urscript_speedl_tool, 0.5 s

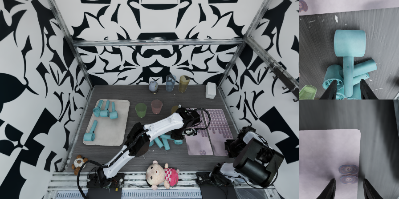R 492 869 264, 0 100 0, -2 0 -100, 41. L 151 789 349, -9 99 10, -6 10 -99, 36. Camera 887, 0 78 62, 100 0 0

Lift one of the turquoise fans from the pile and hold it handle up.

speedl(in_tool([0.000, 0.000, 0.000, 0.00, 0.00, 0.00]), a=5) # right
rq_move(138) # right
speedl(in_tool([-0.001, -0.003, 0.065, -0.05, -0.08, 0.00]), a=5) # left
rq_move(151) # left
